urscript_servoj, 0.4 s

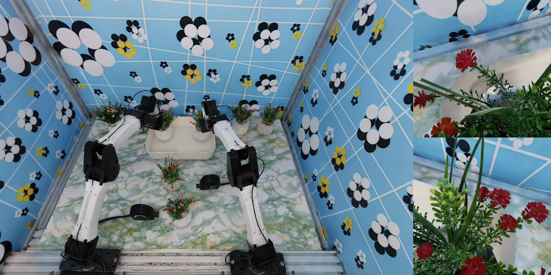R joints 19 145 132 -36 3 -2, 615 -111 82, 62 15 -77, 31 -95 7, 13. L joints -14 146 134 -42 -3 1, 615 155 78, 58 -9 -81, -24 -97 -6, 15. Camera -101 -96 873, 62 -1 -78, 2 -100 3
servoj([0.3287, 2.5383, 2.3004, -0.6357, 0.0492, -0.0380]) # right
rq_move(220) # right
servoj([-0.2476, 2.5399, 2.3304, -0.7247, -0.0536, 0.0186]) # left
rq_move(214) # left

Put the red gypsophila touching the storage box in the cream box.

servoj([0.3214, 2.5431, 2.3025, -0.5959, 0.0437, -0.0245]) # right
rq_move(255) # right
servoj([-0.2460, 2.5350, 2.3309, -0.7211, -0.0489, 0.0192]) # left
rq_move(255) # left
